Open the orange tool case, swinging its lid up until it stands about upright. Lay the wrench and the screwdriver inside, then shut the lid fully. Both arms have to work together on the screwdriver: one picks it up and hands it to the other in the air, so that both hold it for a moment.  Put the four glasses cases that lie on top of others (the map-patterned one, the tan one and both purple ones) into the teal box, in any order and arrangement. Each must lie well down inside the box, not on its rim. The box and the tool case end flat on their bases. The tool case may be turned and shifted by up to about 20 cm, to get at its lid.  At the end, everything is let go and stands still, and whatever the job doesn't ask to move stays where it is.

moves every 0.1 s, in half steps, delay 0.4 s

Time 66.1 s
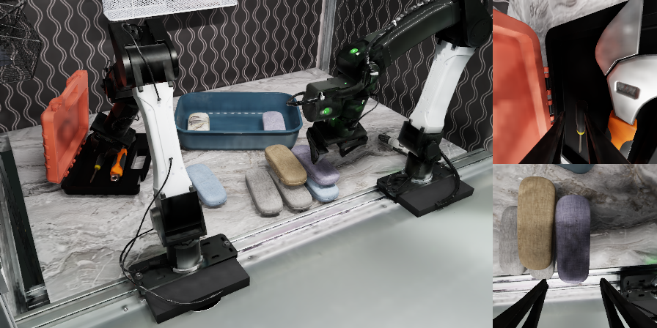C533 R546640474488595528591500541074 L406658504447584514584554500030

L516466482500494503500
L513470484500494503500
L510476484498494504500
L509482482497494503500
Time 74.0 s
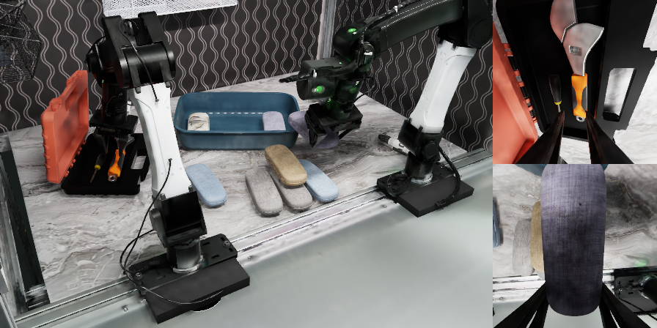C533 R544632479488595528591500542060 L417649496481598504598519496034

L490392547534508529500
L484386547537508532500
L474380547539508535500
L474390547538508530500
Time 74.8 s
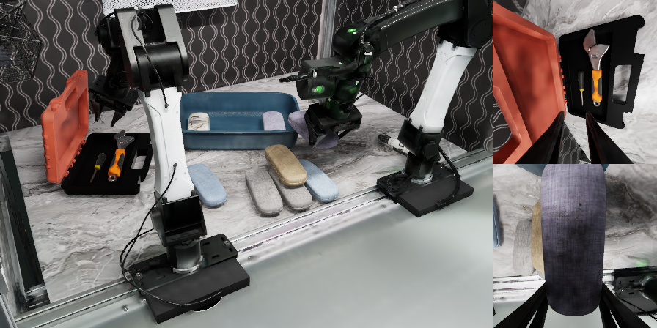C533 R543632479487595528591500542060 L414628498457589515589545492034

L454406538539508528500
L460412539538508523500
L467416538536508522500
L472420539537506519500
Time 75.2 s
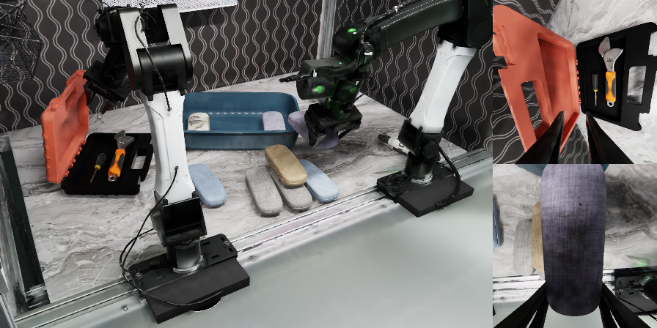C533 R543632479487595528591500542060 L410620498447582522582556490034

L477422538537506519500
L477422538535506517500
L478422536535506517500
L477418535537506516500
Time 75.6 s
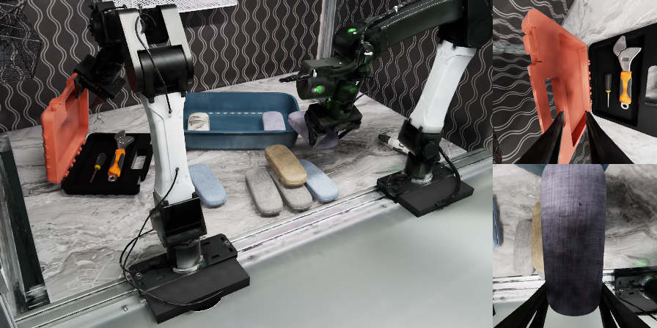C533 R543632479487595528591500542060 L405618498443578525579561489034

L483422535536506515500
L488426536534504513500
L492430538535504510500
L494432536535504510500
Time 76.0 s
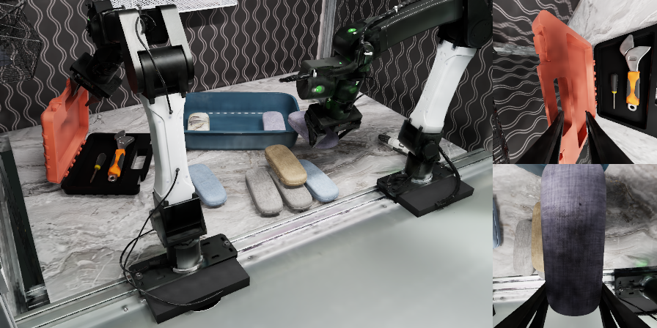C533 R543632479487595528591500542060 L403616498440575527576564489034

L494432536535504510500
L494432536535504510500
L494436536532504510500
L493452532526504507500
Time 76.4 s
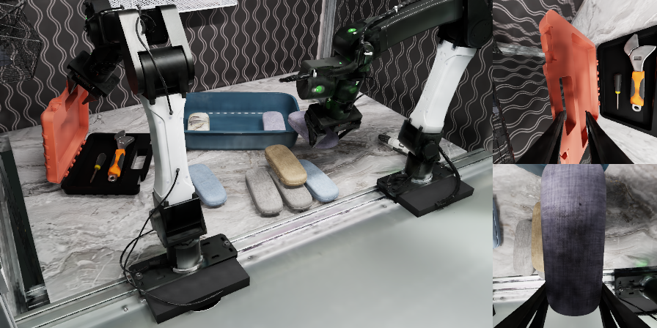C533 R543632479487595528591500542060 L402615498439574527575565489034

L495470528519502505500
L495484519513502503500
L496490511507500502500
L498496507
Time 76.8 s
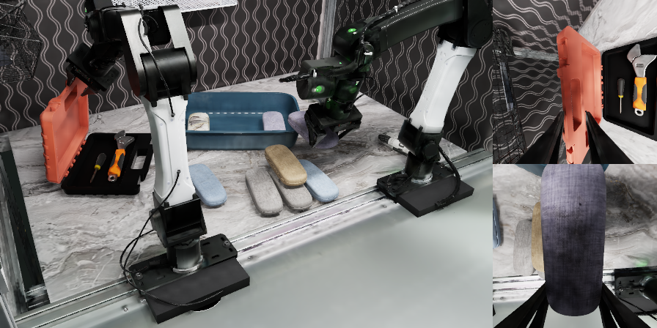C533 R543632479487595528591500542060 L401609500437569535572569495034

hold
hold
hold
hold
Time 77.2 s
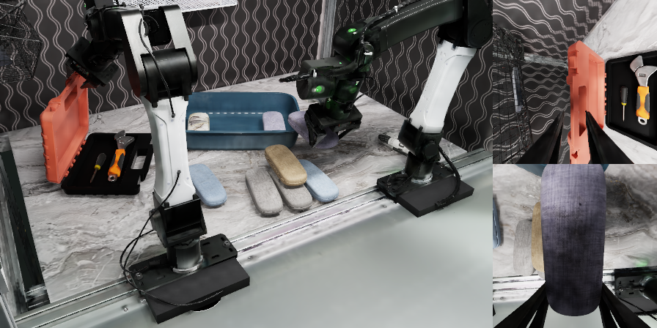C533 R543632479487595528591500542060 L401607502436566539572570498034

R484502524500506500490 L518520503497500490500
R464502548500514500490 L535540507495498481500
R450504568500518500490 L550558507491496471500
R458510553500514497490 L545558507489498475500
R459514550500510497490 L547570503486496470500
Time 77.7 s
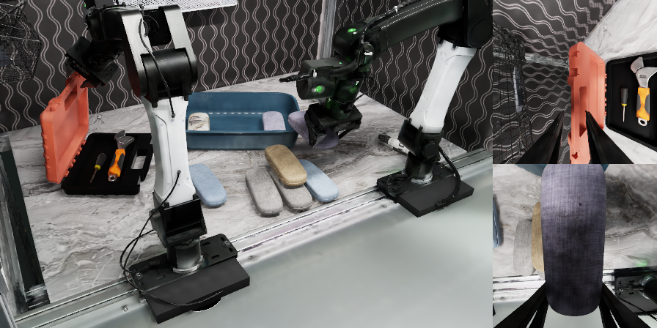C533 R543632479487595528591500542060 L401607502436566539572570499034

R457512554500510497490 L546576498485496466500
R449512564500514497490 L548580501485496463500
R444512570500516497490 L544584500484496462500
R444514567499516498490 L539584496484496462500
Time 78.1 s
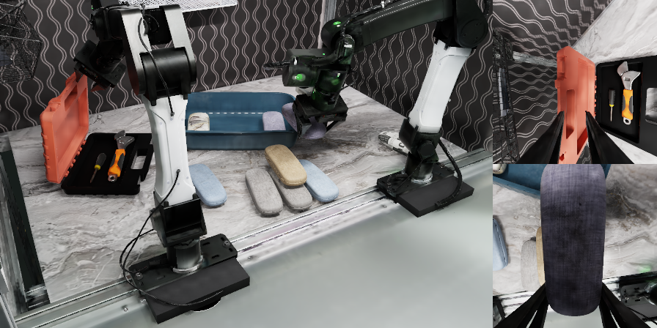C533 R537631488489595529595501532060 L406611504442572538578563500034

R444514570499516498490 L535580495484496462500
R460514552499512498490 L528564493486496470500
R460514552497512497490 L524564491486498467500
R458516556497512497490 L521568491485498463500
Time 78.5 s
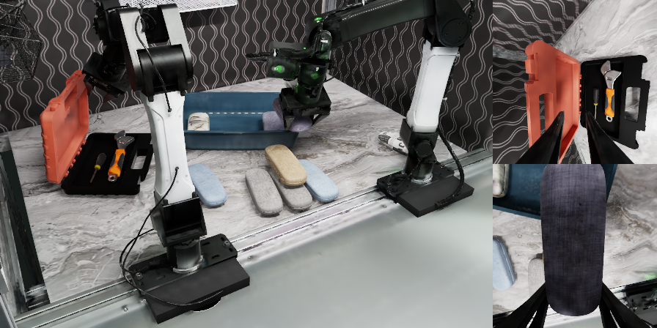C533 R528632500492595530597501523060 L412621506454582533587549500034

R452516564497516497490 L518576490484496462500
R454526570496516495490 L517582486482496460500
R455530568496514495490 L523584484481498461500
R455536568496512493490 L523580484484498462500
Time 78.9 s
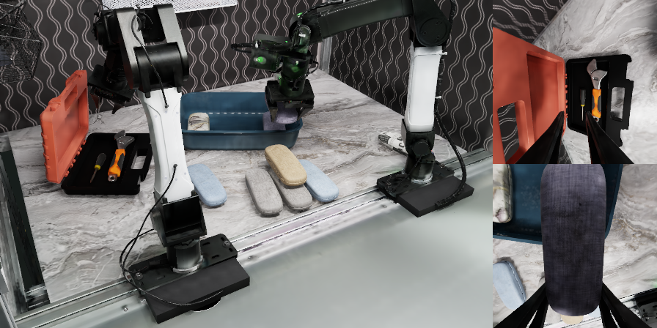C533 R522632508494595531599501515060 L415627506464588530593538499034

R470530546495508494490 L520558486486498470500
R473542543495504494490 L520564486488498473500
R475552545495504494490 L520572486488500476500
R473552543496502495490 L517572486489500478500
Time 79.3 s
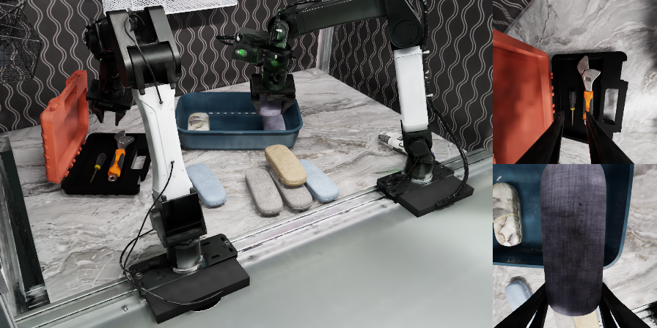C533 R513633520496595532600502507060 L415637507478594525597522500034

R474570540496502495490 L514562483487500482500
R477582535 L515546480488500486500
R479566525 L515534480489500491500
R484570516 L515530480489502491500
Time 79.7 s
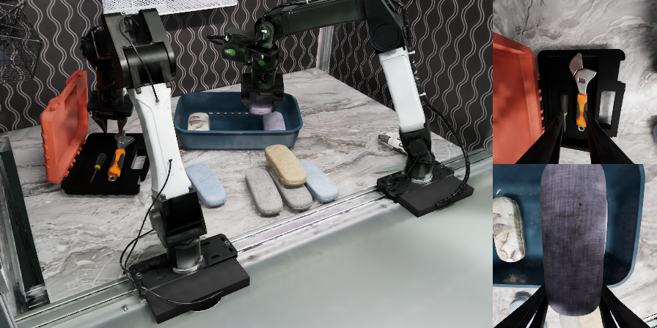C533 R507638529499595532600500503060 L416644507488597523599512501034

R491572508 L513530478489502491500
R497578503 L513530478489502491500
R501582502495500497490 L513530478488502492500
R501578502495500497490 L510526481489502493500
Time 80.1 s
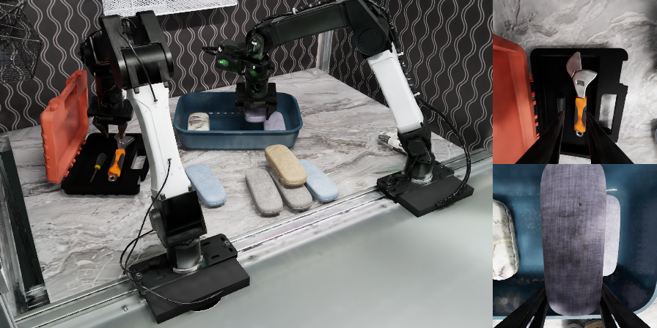C533 R505645532500595532600499502060 L416646508490597523600510502034

R500570503 L507514486493502495500
R501560502 L504504492
R503554500495502497490 L500498497
R507546499495502497490
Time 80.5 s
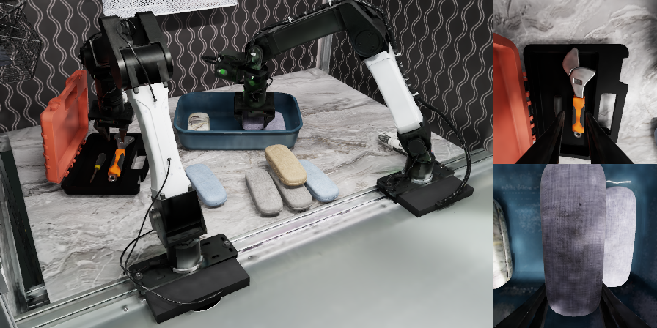C533 R504652533499595532600500503060 L418649506493598521600507502034

R509542498493502495490
R512538498493502495514
R513534497493502495510
R513518494495502494509
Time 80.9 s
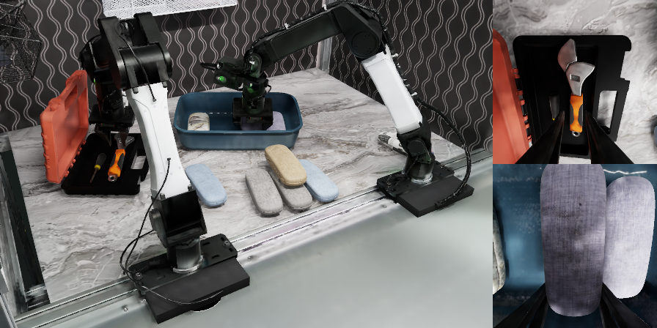C533 R503656533498595532600501503060 L418650505495598518600505501034

R514502491494502492500
R513472484494502492500
R510444484493502495500
R511444485495502497500
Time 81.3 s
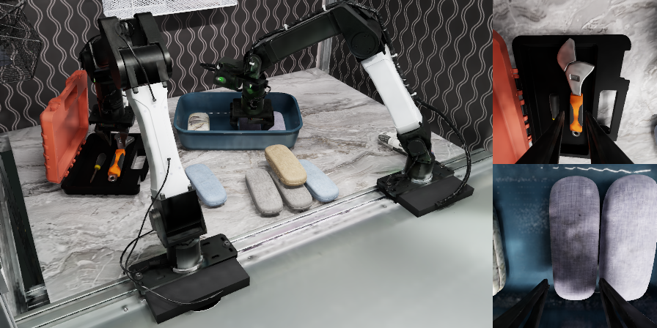C533 R502657534497595533600502503070 L418650505495598518600505501034

R515432477
R514422470
R511440473
R519450458496498498518
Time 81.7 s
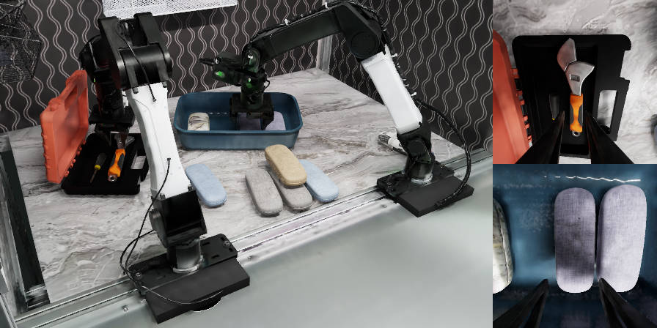C533 R502652534499595532600500503070 L418650505495598518600505501034

R534462443497494497518
R542476423499490496510
R546490412500486497500
R542502426500488497500
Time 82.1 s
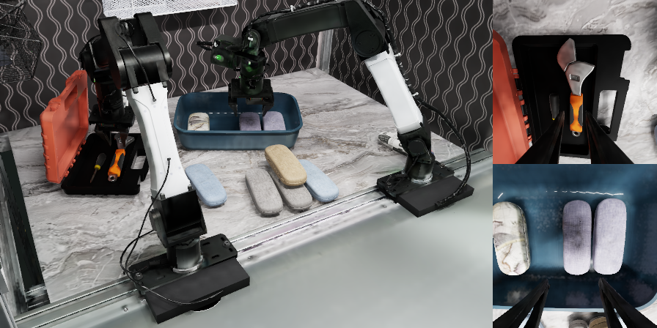C533 R502641532498595532600501504074 L418650505495598518600505501034

R536508431502488499500
R533508433503490500500
R537508422506488501500
R527504439504490502500
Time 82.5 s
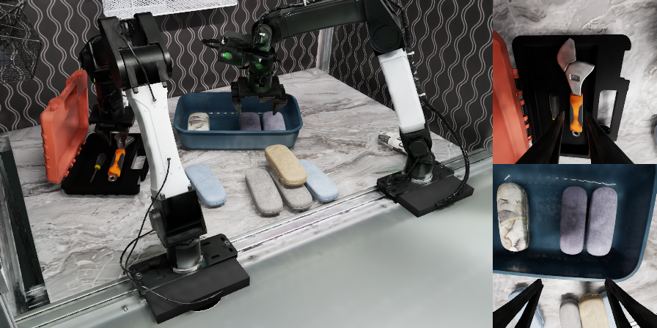C533 R507636520496595532599500512088 L418650505495598518600505501034

R528506440504492502500
R531510440504494502500
R539514434503492500500
R529510450
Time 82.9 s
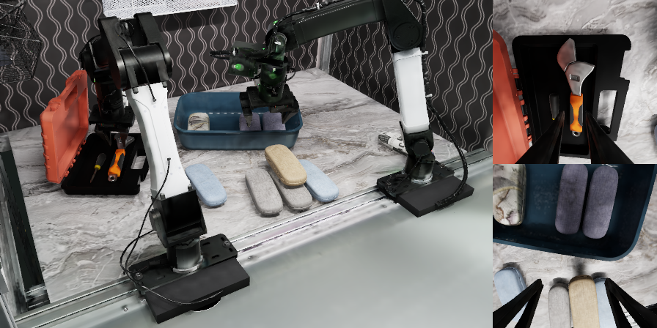C533 R513636506493594533597499523088 L418650505495598518600505501034

R523512462501500502500
R523514471501502502500
R527520467
R526518465
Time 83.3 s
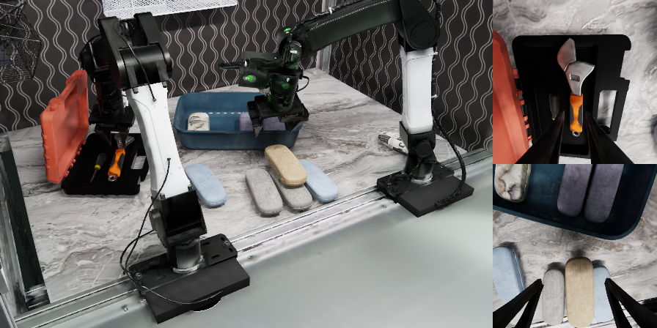C533 R516636496490594534595499531088 L418650505495598518600505501034

R519514473501502502500
R519512482
R517512486
R517512486
